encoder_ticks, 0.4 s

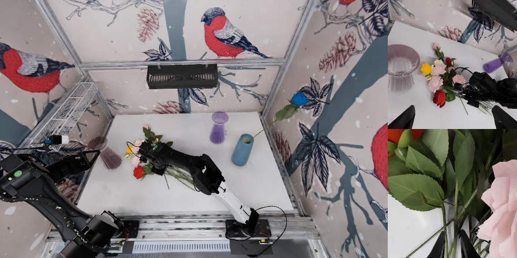R joints 58 139 124 -65 6 -14, 281 120 42, 15 9 -98, 94 -32 11, 21. L joints 57 59 79 -88 61 35, 205 347 336, 82 -33 -47, -9 -88 46, 94. Camera -120 -74 871, 64 1 -77, -1 -100 -2
2710,3628,3453,1305,2114,1887,21,2694,2714,2942,1043,2737,2441,94

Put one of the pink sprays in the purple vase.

2710,3636,3456,1302,2117,1888,21,2694,2714,2942,1043,2737,2441,94
